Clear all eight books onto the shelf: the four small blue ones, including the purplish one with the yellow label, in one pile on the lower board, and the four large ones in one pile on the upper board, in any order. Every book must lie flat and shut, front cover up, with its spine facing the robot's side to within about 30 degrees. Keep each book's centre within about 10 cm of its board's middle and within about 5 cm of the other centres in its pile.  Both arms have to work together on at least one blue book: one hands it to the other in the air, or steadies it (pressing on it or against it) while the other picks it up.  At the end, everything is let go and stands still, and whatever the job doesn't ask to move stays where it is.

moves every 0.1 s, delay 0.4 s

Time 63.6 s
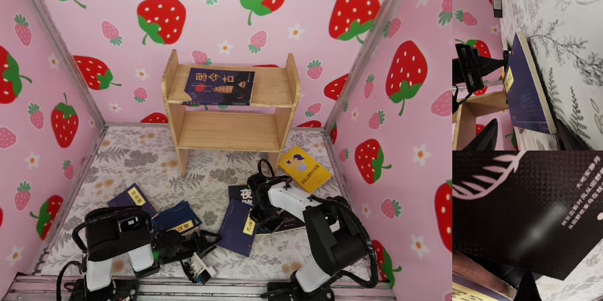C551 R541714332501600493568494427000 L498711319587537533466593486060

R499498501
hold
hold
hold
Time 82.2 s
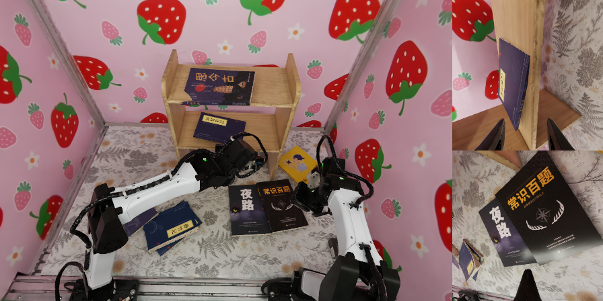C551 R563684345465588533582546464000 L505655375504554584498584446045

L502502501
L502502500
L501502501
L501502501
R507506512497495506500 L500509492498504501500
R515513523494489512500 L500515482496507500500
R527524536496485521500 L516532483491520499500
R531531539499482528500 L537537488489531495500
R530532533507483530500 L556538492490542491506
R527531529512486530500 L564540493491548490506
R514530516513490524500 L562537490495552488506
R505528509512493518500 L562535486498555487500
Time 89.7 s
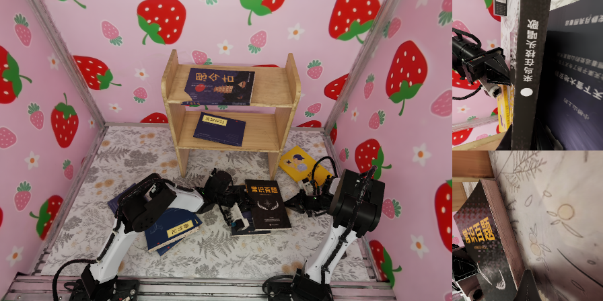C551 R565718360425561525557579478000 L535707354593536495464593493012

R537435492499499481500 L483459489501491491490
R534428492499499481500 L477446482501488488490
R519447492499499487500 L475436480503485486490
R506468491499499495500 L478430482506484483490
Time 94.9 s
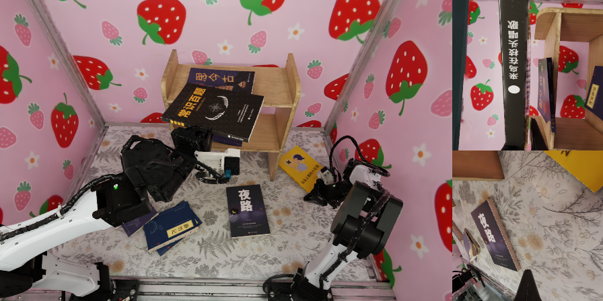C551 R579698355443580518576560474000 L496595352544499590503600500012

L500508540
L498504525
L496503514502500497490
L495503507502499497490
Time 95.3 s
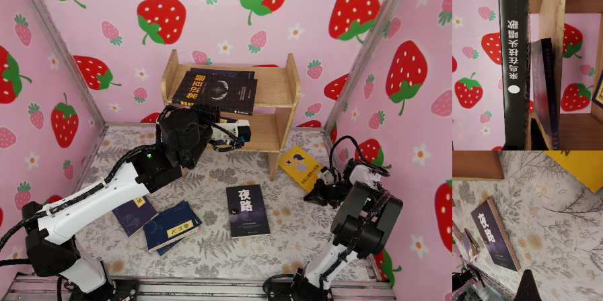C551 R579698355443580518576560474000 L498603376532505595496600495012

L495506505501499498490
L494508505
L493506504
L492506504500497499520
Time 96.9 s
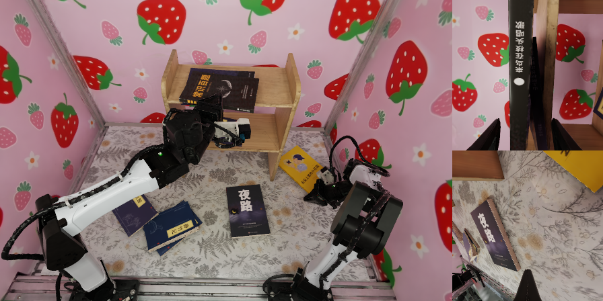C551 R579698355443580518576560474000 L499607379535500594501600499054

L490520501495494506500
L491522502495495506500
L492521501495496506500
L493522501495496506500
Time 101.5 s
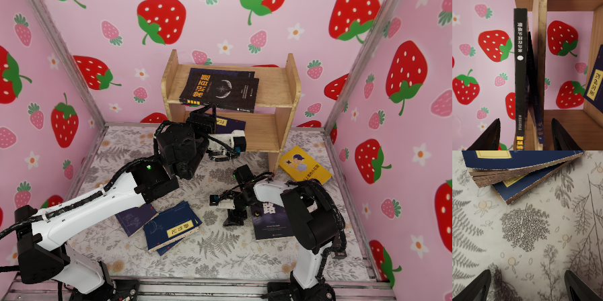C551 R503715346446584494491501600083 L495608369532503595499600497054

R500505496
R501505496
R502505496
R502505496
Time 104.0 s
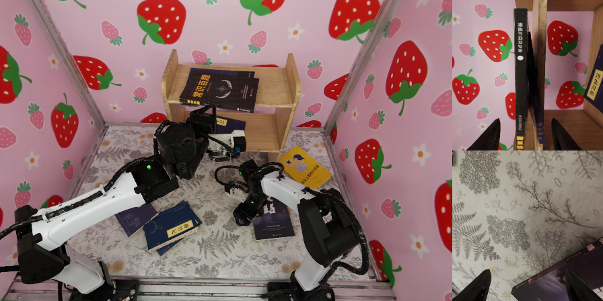C551 R524708342481598493565518574083 L495607369532503595499600497055

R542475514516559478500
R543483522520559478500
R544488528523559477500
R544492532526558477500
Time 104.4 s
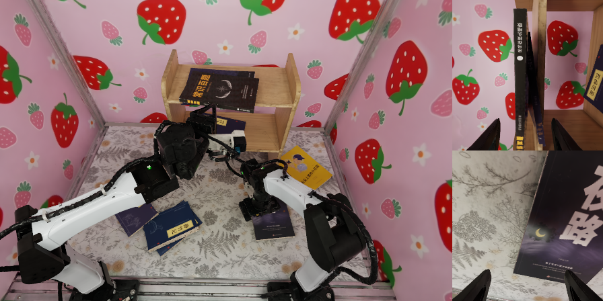C551 R538703341505600496597496522083 L495608369532503595499600497055

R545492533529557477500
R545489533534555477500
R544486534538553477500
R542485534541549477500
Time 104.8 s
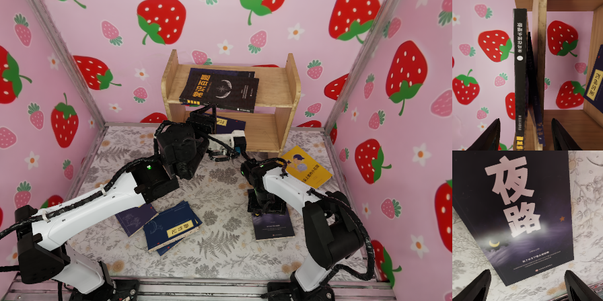C551 R549703344529596501591473469083 L495608369532503595499600497055

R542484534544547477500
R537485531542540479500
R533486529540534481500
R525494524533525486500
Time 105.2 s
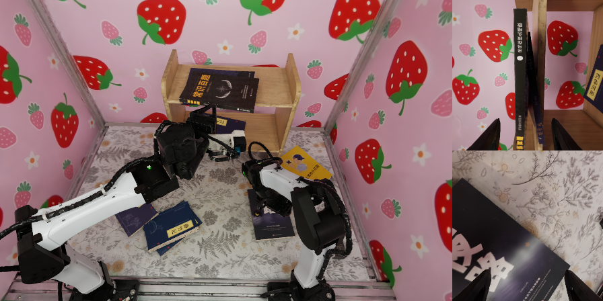C551 R561705350552585503557467424083 L495608369532503595499600497055

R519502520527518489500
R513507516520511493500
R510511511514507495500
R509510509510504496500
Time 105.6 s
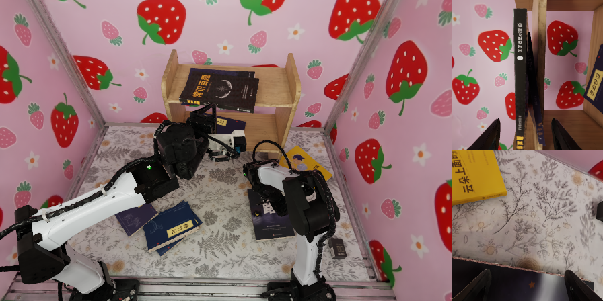C551 R568707354568573505526483405083 L495608369532503595499600497055

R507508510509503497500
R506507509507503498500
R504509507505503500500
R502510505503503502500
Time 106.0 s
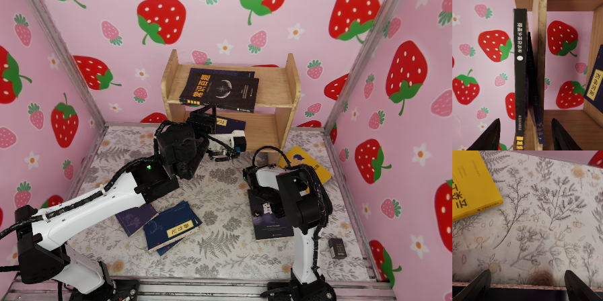C551 R571714356573568508515495401083 L495608369532503595499600497055

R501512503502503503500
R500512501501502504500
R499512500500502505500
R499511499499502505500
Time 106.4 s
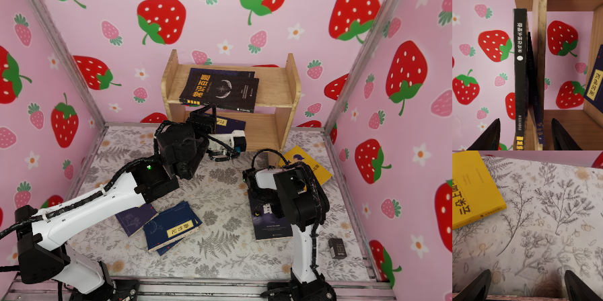C551 R572715358576564511515499401083 L495608369532503595499600497055

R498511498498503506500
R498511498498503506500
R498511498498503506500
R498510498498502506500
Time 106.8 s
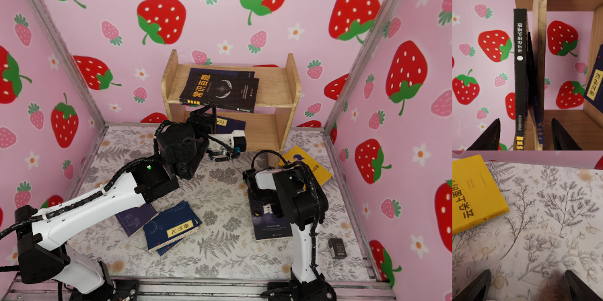C551 R573715359578561513515502401083 L495608369532503595499600497055

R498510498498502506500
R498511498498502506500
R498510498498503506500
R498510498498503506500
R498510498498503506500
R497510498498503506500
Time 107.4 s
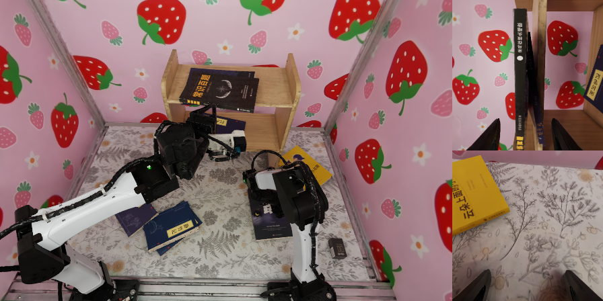C551 R573715359578561513515502401083 L495608369532503595499600497055

R498510498498503506500
R498510498498503506500
R492511497498503506500 L511500498500500500476
R486511496498503506500 L522499497500500500476
R478511497497501509500 L520500497500500500464
R471512498496498513500 L509502499499499501476
R462512499495494519500 L498501508499498501490
R457512499494492523500 L496498515
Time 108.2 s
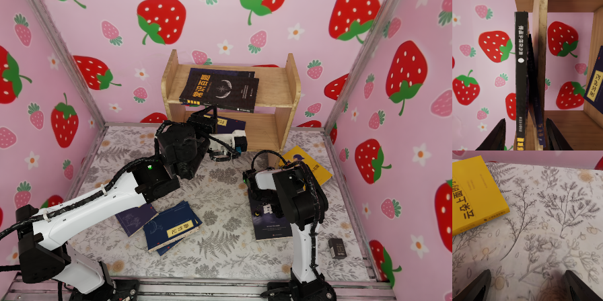C551 R573715359578561513515502401083 L497607369532503595499600497037

R449511500492489529500 L499501525
R443510499490486532500 L500506533
R437509498487482535500 L502509534
R433508496486480536500 L504508532
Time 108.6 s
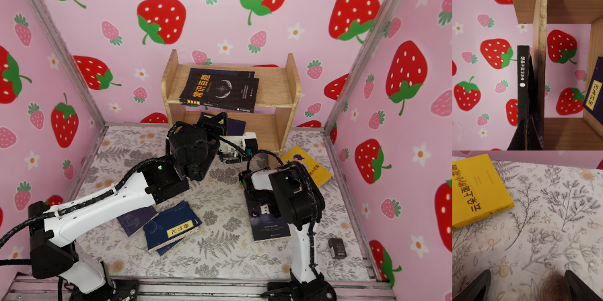C551 R569715360577561516519502402083 L502606368534502594499600498004

R439507494486481532500 L503508532
R446506493487483528500 L503508532
R461505493490488521500 L501508525
R471504494492492516500 L500509517498501502500
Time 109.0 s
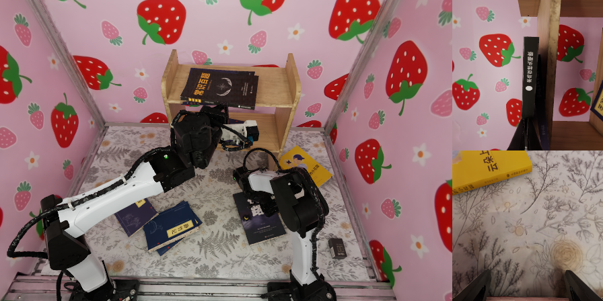C551 R555716361557579521533501406083 L503606378531501595500600498004

R481499496494495513500 L498509499498501502500
R487495498495496511500 L496508487
R488482498495497511500 L491510469498501502500
R489470498496497510500 L485509452498501502500
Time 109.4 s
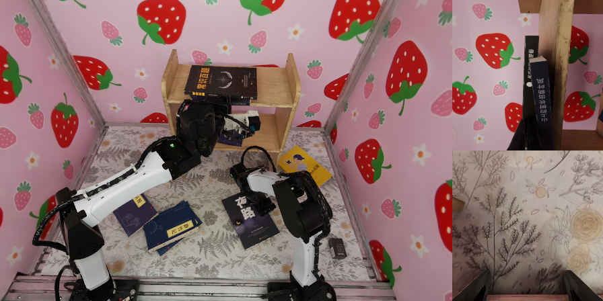C551 R547718361543588521543501410083 L505606386532501595500600499004

R492459498498494512494 L495528452496505505505
R496450499501490514494 L505546463494508506505
R500454501506482521482 L514567477492511508509
R504466500508475527485 L521580482491514509508
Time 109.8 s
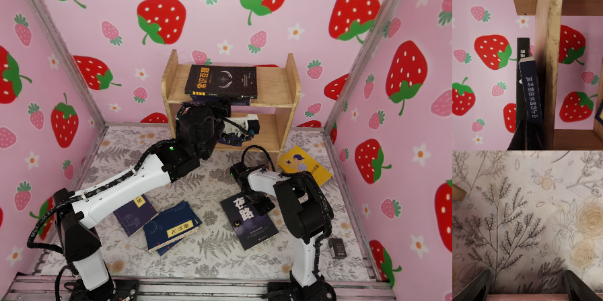C551 R545717360538591519545500411083 L504608381533502594499600498004

R504479499509470531477 L521582479491516508510
R497482506512466534484 L522577474491518505507
R489479511515463536477 L519576469490519504510
R487475513518461538484 L515576466489519504507
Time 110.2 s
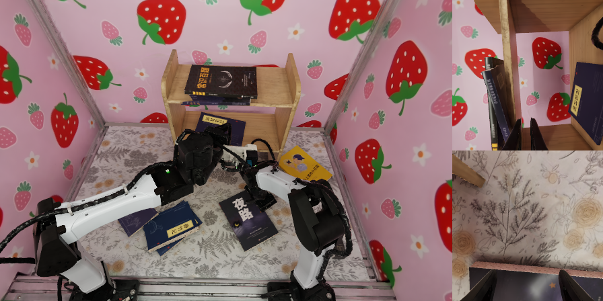C551 R544709358521595521555506416067 L506624370541512591490599491013

R486472513520460538477 L510577463488519504509
R487471510521460538485 L506578459488519504506
R487472508521461537483 L500578456487519504510
R488476504520463536490 L495577453486519505507
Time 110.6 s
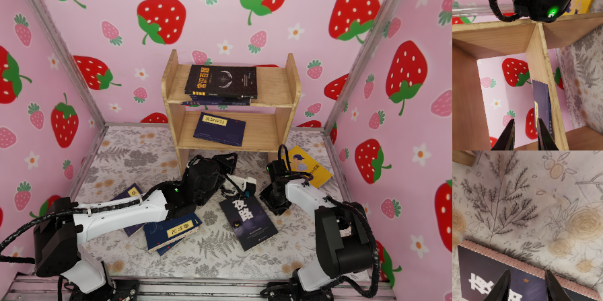C551 R548710354485596523568527432036 L511651362552528581477596482026

R489483505518470529489 L492570456487517504508
R490487507517477523495 L491564458488515503505
R491485507515486515500 L493554468491511501500
R494481509513492510500 L495548477494508500500
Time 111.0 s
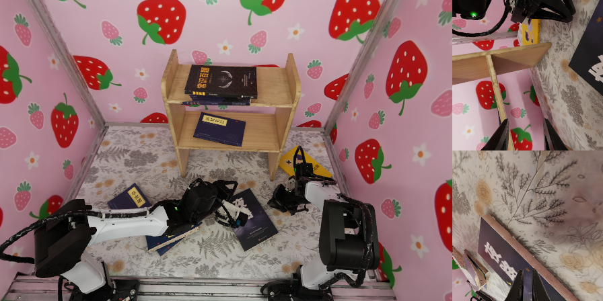C551 R548709354446582521571557458009 L511676350562542566466590475038

R497478511511496506500 L498529487497505499500
R499479511509498505500 L499514492498503498500
R500481511508500504500 L500501494499502497500
R501481511507500504500 L499501495499502498500
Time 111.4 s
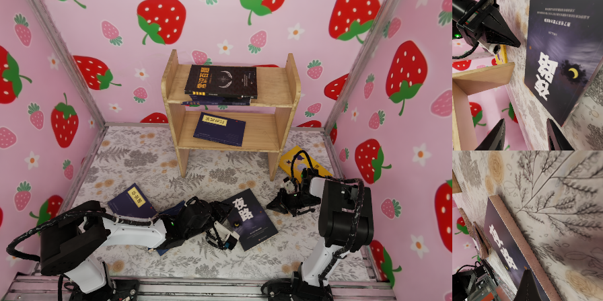C551 R545712353427567512564574478000 L507699339567554551456584469044

R502484510506501503500 L497504494
R502487508505501502500 L496505494
R501491503503500501500 L496506495
R500495501 L497503496
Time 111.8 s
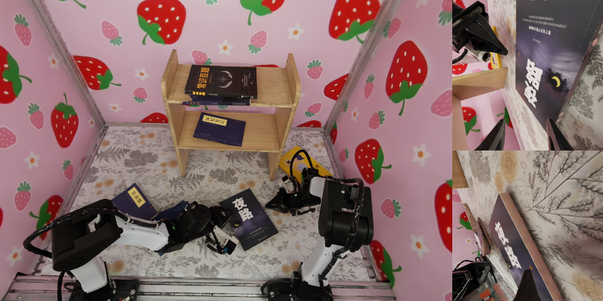C551 R545710354425565513563576482000 L508701338569553550457585469044

L498500498
hold
hold
L500497500
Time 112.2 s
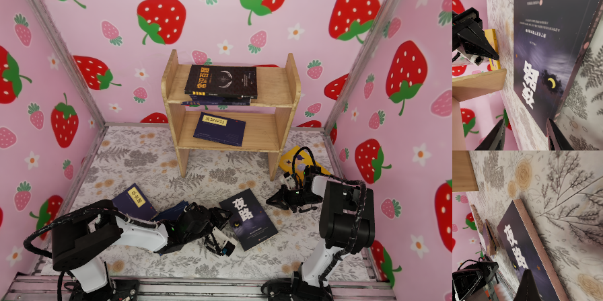C551 R545707356424563516561578485000 L507702337569553548457585469044

L500497501
L500498501
hold
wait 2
R506486499 L497485494
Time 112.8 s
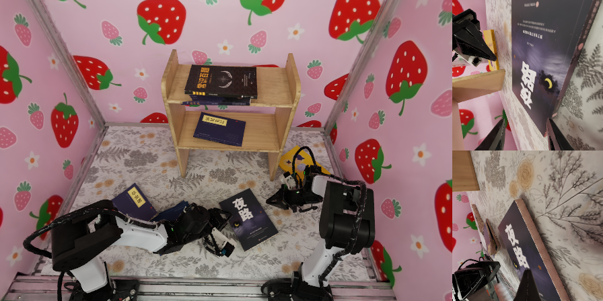C551 R545706356423562516561578485000 L507702336570554548457584468044

R512472499 L493470488
R515470492500496499500 L503477480
R512477482499491499500 L514496477500498502500
R505503471496486499500 L515528482498497506500
R499522466495483500500 L512542491498495506500
R498535471495485500500 L505538502499494504500
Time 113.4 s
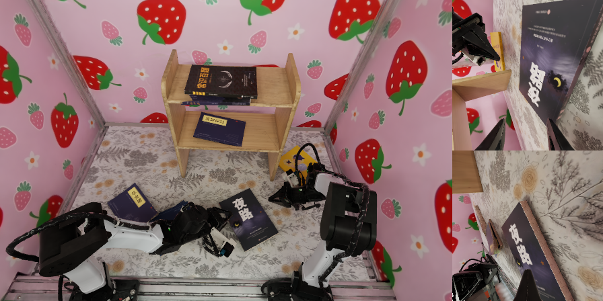C551 R548701357424562518561578487000 L507695334572550548459586470044

R498542476495488500500 L503530507501494500500
R499541482495493499500 L502522507502496499500
R500539488497495499500 L501522505502497499500
R501535493498497499500 L500521504
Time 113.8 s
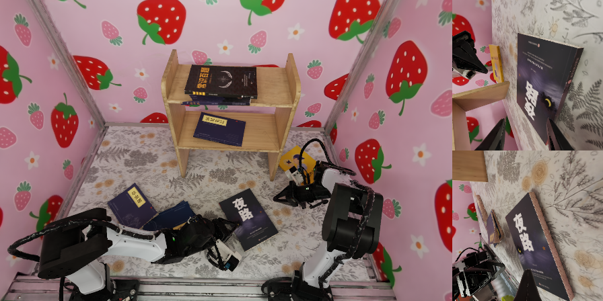C551 R550698353423562511562578495000 L511701326571554545455584469044

R501534495498498499500 L500519503
R500530494497499498500 L500517503
R500527494497499498500 L499515503
R500523493497499499500 L498514502
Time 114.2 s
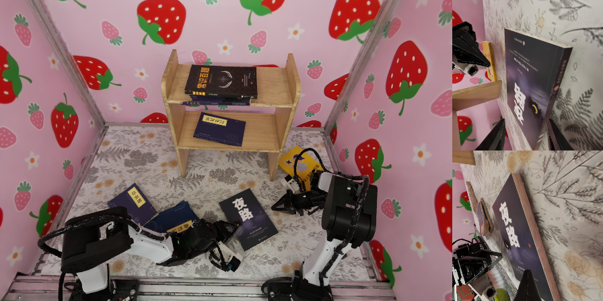C551 R550708349421562504562579498000 L512707327570554547457584468044

R499522493496499499500 L498513502
R499519491496499499500 L498512502
R499517491495499499500 L497512502500498502500
R499515490495499499500 L497512501500498503500
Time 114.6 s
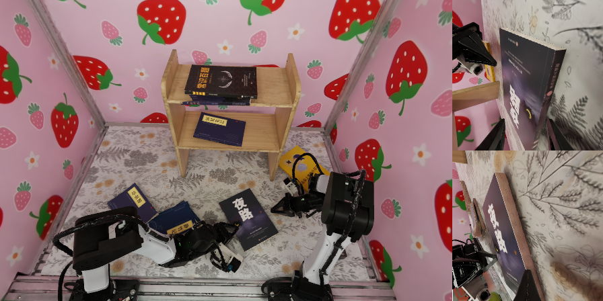C551 R550713350422562505562578500000 L512710327571552547458585469044

R498514490495499500500 L497512501500498503500
R498513490495499500500 L497511501500498503500
R498512490495499500500 L498506501
R498512489495500500500 L499502501
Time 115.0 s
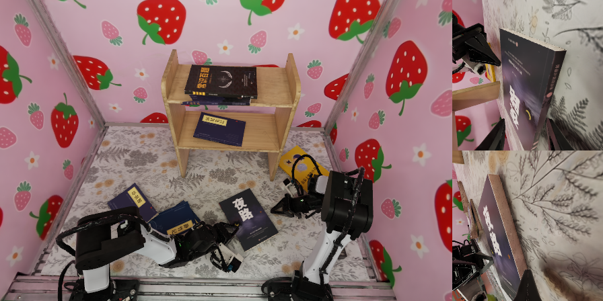C551 R550716350422562505562578500000 L513711327571552548459586469044

R498510491495500500500 L499502501
R499506494497500499500 L499502500
R500502499 L499502500
L499502500
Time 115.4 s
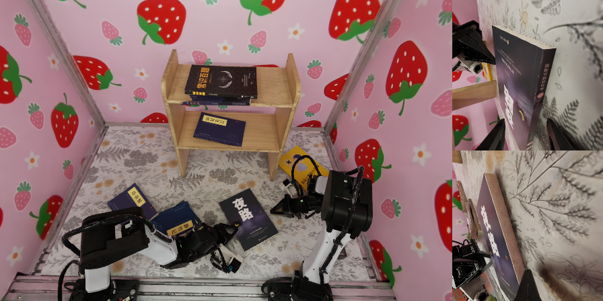C551 R550717349422562504562578499000 L512713328569553549458585468044

hold
hold
L499502500
hold
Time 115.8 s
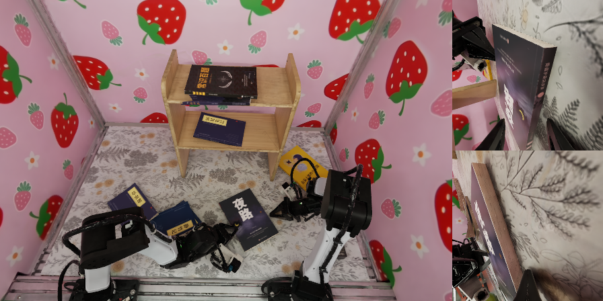C551 R550718348422562503562578497000 L512713328569553549458585468044

hold
hold
hold
hold
hold
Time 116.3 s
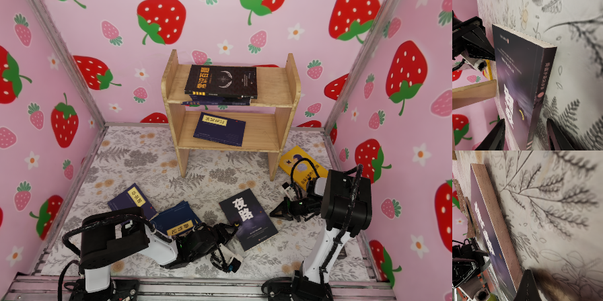C551 R550718348422562503562578496000 L512713328569553549458585468044

R492500496
R483499493 L500501500
R477499490
R475499490
R480500493
R485499495
R487499494498499502500 L501501501496501498500
R488500493497498503500 L502502503492502495500
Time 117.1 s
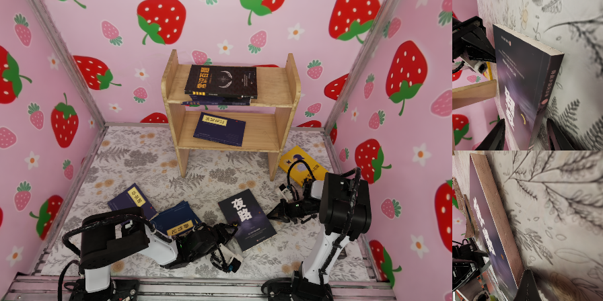C551 R545718345423563503563577497000 L512713328569553549458585468044

R489500492496498504500 L502502503489500493500
R489499491496498504500 L501502504486498491500
R489499489495498504500 L501502503484497490500
R489500488495498504500 L500502503483496490500
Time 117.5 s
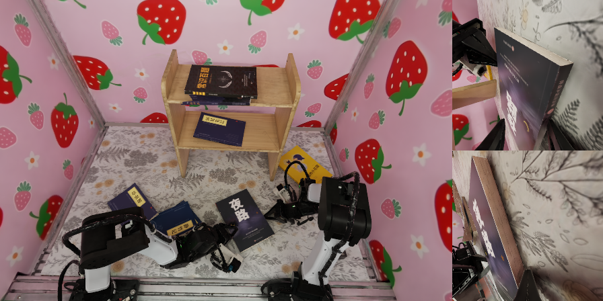C551 R544718346424565506565576498000 L512713328570553549458585468044

R488500487494497504500 L500503503483495490500
R489500486494497504500 L499503503483495490500
R489500485493497504500 L499504503483495490500
R489500484493497504500 L499504503482495490500
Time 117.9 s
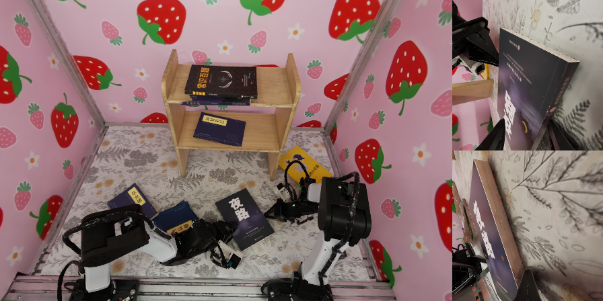C551 R544718347425565508565576499000 L512713329572552545465584459044

R488500483493497504500 L499505502482498491500
R488500483493497504500 L499505502483500491500
R487500482492497504500 L500506502483503492500
R487500482492497504500 L500506502483504492500
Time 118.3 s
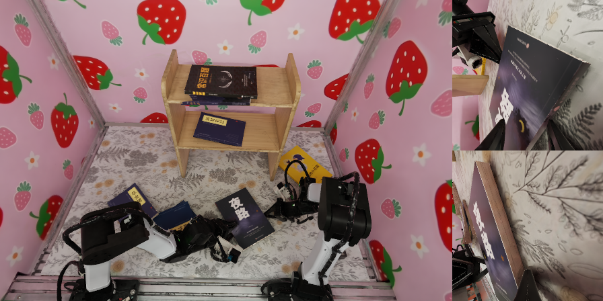C551 R544718348425565509566575500000 L512713330575552541475579444044

R486500482492497504500 L500506501483504493500
R486500481492497504500 L501506500483504494500
R486500481492497504500 L501507500483504496500
R486500480492497505500 L501507500483505497500
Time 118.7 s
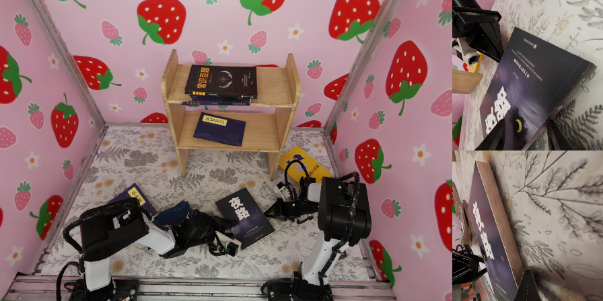C551 R544718348425565509566575500000 L512713331580551531481571433044

R486500480492497505500 L502508500485508498500
R485500479492497505500 L503508499488511499500
R485500479492497505500 L503508498490513500500
R484500479492497505500 L503508498492514501500
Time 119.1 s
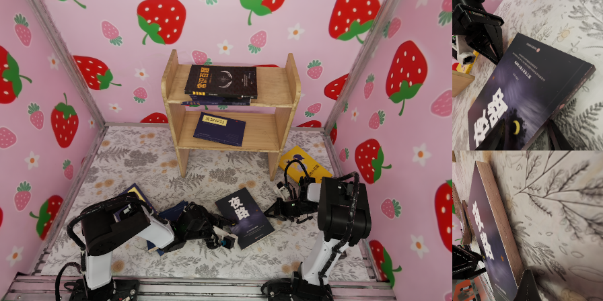C551 R544718348425566509566575500000 L511713331584550522482563424044

R484500478491497505500 L503508498494515502500
R484500478491497505500 L503508498495515502500
R484500478491497505500 L503508498498516503500
R485500478491497505500 L503507498500517503500
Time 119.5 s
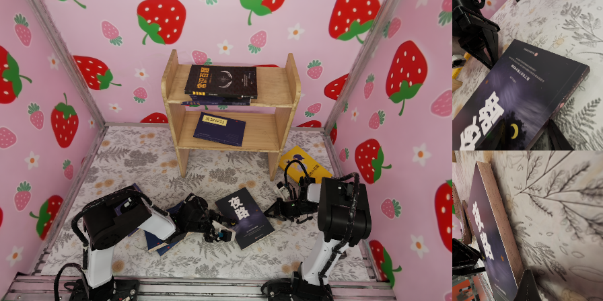C551 R544718348425566510566575501000 L512714332587549506476553419044

R485500478490497505500 L503507498502518502500
R485500477490497505500 L503507498504518502500
R485500477490497505500 L502506499506515501500
R485500477490497505500 L501506499509511500500
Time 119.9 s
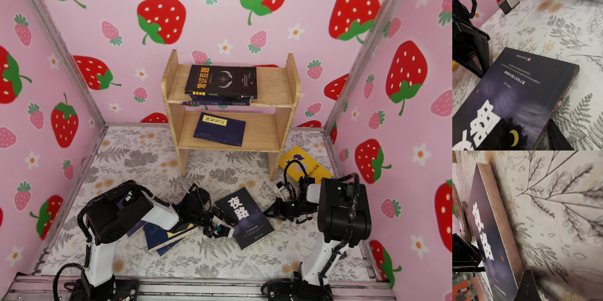C551 R543718349425566510566575502000 L512714332586549487461546420045

R485500477490497505500 L501504498517512498500
R486500478490497505500 L501503499524513496500
R488500478490498505500 L501502500529513495500
R488500478490498505500 L501501500531511495500
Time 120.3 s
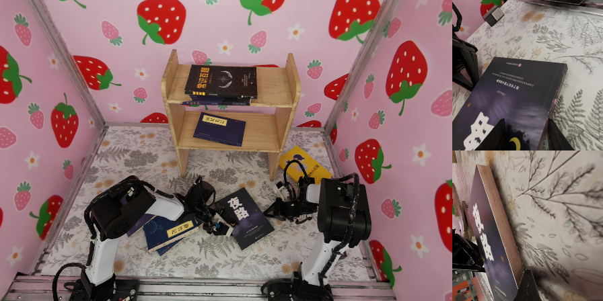C551 R543718349426566510566575502000 L513714331583549474450545426045

R488500478490498505500 L501500500532509495500
R488500479490498505500 L501499500534508495500
R489500479490498505500 L501495500534503496500
R489500480491498504500 L500491501534499497500
